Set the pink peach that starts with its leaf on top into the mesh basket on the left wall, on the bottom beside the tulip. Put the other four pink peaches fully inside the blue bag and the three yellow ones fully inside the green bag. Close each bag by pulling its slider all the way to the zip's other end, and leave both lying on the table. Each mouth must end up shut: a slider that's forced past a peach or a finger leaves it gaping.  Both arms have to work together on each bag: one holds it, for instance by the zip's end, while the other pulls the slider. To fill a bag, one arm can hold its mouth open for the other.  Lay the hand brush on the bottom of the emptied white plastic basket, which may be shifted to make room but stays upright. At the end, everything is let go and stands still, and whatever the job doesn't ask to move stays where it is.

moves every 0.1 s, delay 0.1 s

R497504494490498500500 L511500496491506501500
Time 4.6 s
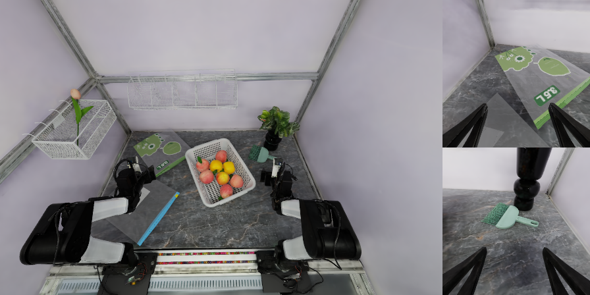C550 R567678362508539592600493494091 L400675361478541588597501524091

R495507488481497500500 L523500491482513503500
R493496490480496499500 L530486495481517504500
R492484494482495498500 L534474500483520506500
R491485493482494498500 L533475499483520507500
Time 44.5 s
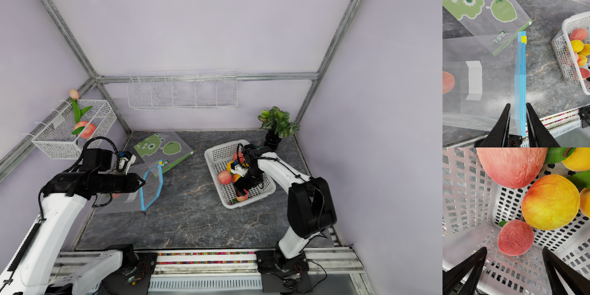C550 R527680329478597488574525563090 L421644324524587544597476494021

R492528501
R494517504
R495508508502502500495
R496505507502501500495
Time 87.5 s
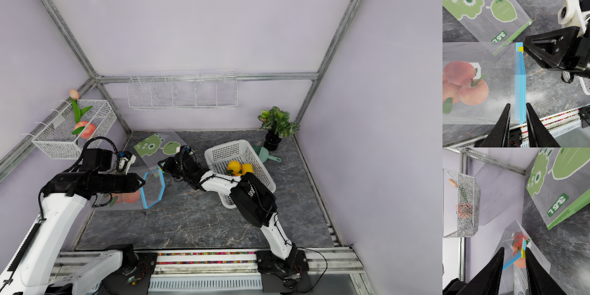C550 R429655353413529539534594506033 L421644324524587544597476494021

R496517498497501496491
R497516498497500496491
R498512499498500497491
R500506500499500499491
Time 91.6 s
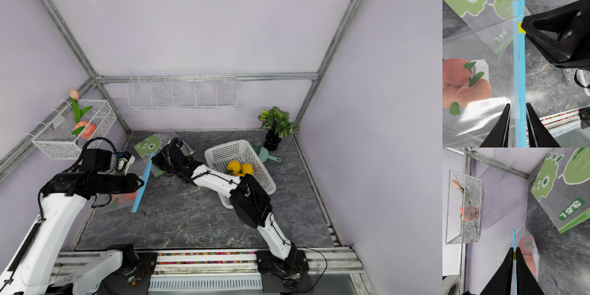C550 R422645355416533543539592506007 L420645324523588543597476497021

R499495484496497501500 L502498502
R500495484496497501500 L502498502
R499496485496497501500 L501498502
R499497489496497501500 L501498502
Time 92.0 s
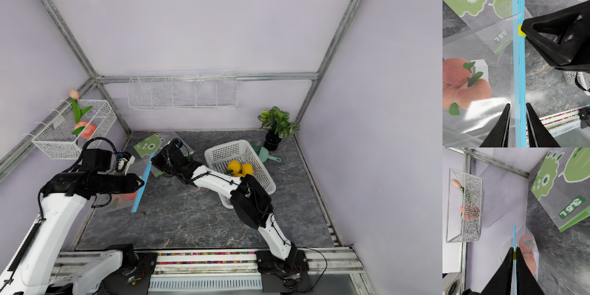C550 R422644352416533542539592505007 L420645324523587543597476496021

R499498494497498501500 L501498502
R500501497 L501498502
R500502499
hold
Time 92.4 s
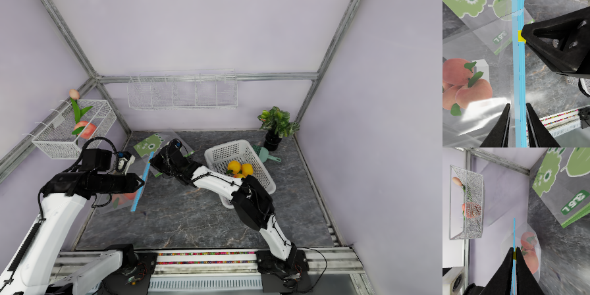C550 R422643351415533541538593504007 L420644324523587543597476496021

hold
R501502501
R501502501
R501502501
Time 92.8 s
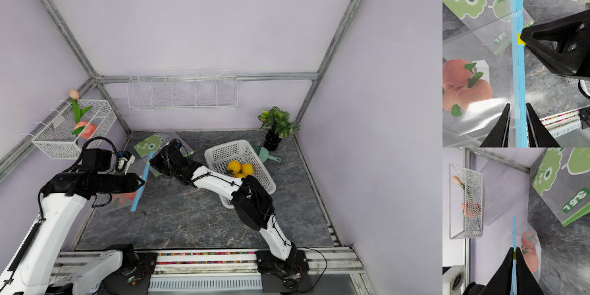C550 R422643350414533540537593503007 L420644324523587543597476496021

R501501502
R501501502
R501501502
R501501502 L500500500500501500514
L500500500500500500514
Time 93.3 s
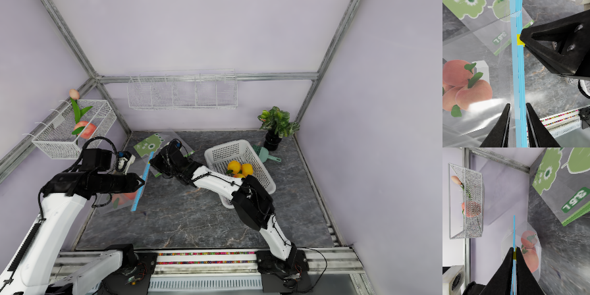C550 R422643350414533539537593503007 L421644324524587544597476493025

R501500503 L498501499499498500509
R501500504 L494504498498495501500
R501500504 L494504498497495501500
R501499505 L494504497497495501500
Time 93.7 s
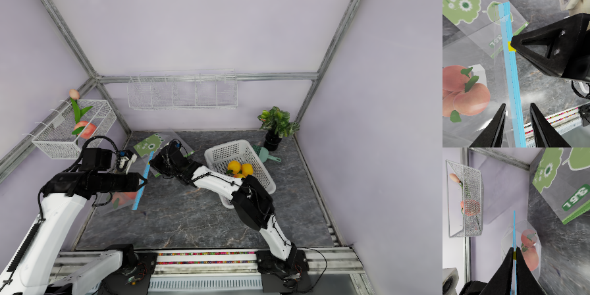C550 R422644349414534537537593503007 L423643325527585545596475489034

R502499505 L493505495496495502500
R503499507502503500500 L493506495496496502500
R504504502505503502500 L491499486494497502500
R504508496508503504500 L491491477492498501500
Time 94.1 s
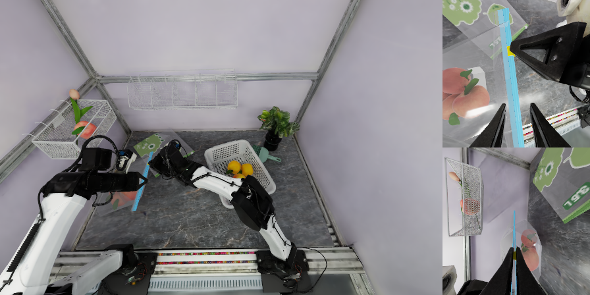C550 R421644349413534537537593503007 L422643325526585545596475491034

R505515490509503504500 L489480479496498501500
R503509486510502505500 L488475483499499502500
R502500485512501507500 L493484486
R503495486513501508500 L497494489498502501500
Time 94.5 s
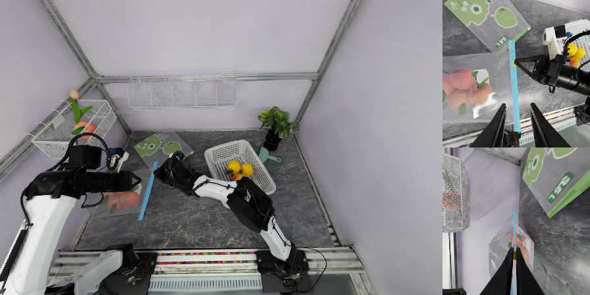C550 R424660342415536538541591504007 L419634322523585547597476495034

R504495487513501508500 L500503490496503500500
R503497487512501507500 L500505492497502500500
R504505485511501505500 L502516509492504500500
R504512483509500503500 L505528525488507500500
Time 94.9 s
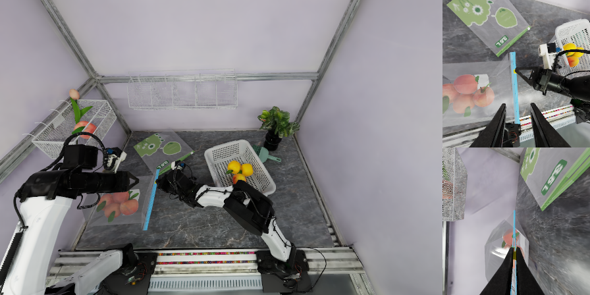C550 R426667336414533539540591511007 L419634321524586545597476495034

R502505489508500502500 L507537538484508499500
R500495497507501503500 L509542545483509499500
R498488505506502504500 L510536549488509499500
R500490506505502503500 L510529551493509499500
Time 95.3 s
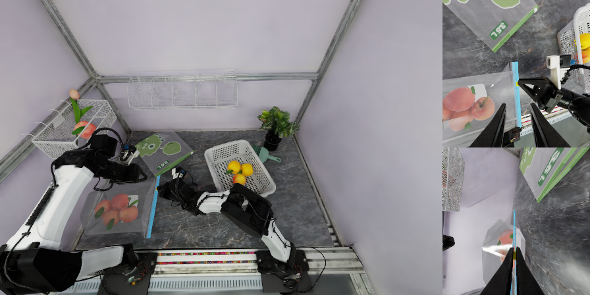C550 R426670331413532538539591514007 L420649334527594523596473495034

R500492506504502502500 L512526545496507499500
R501493506504502502500 L515528536496505499500
R501494506503502502500 L513518519498504499500
R501496505502502501500 L508508510
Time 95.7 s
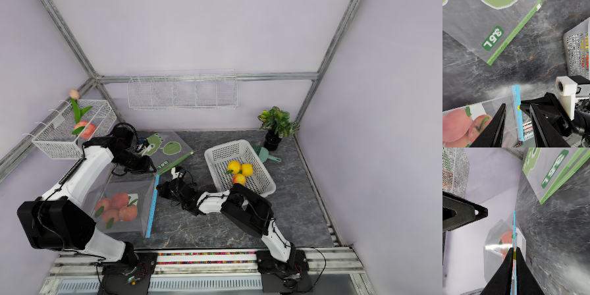C550 R426668332413529540538591516007 L423658346529594516596473491034

R501498503 L503501504
R501500502 L502500502
L502500501
L503500501
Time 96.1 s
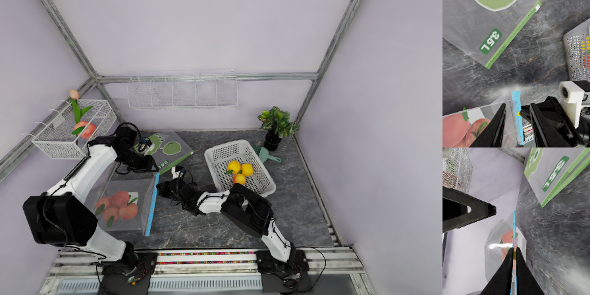C550 R426668333413528541538591517007 L424658347529594517596473490034

L502501500
L502501500
L502502499
L501502499
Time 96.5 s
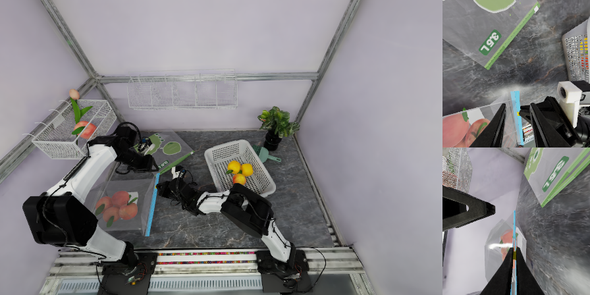C550 R426668333413528541538591517007 L424657347529594517595472490034

L501502499
L500502500
hold
hold
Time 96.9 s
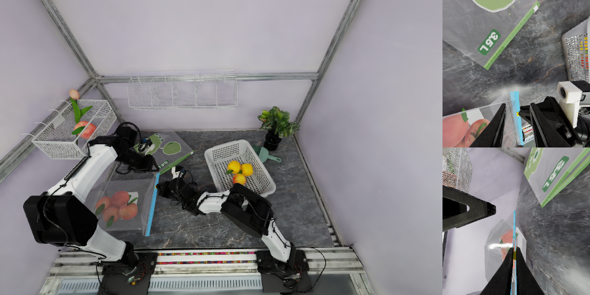C550 R426668333413528541538591517007 L424658347530594517595472490034

hold
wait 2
L501509502502500500500
L501519505503500500500
L502527503
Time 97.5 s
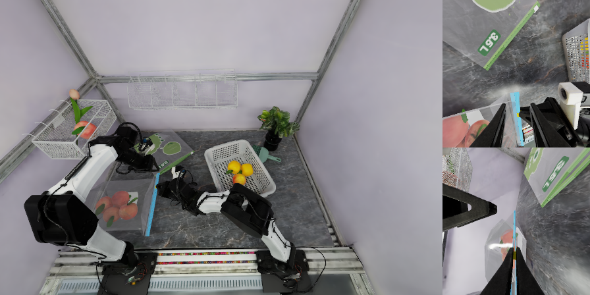C550 R426668333413528541538591517007 L424660348530594517595472489034

L503528501
L505524499501500500500
L506522498500499500500
L504514498
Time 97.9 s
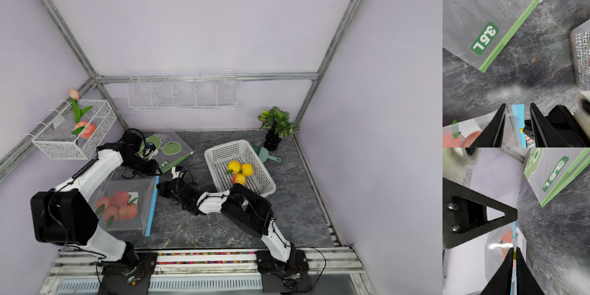C550 R426668333413528541538591517007 L426668347530594516595472489034

L501509499
L499505500500499500495
L499504498499499501495
L499504497499499500491
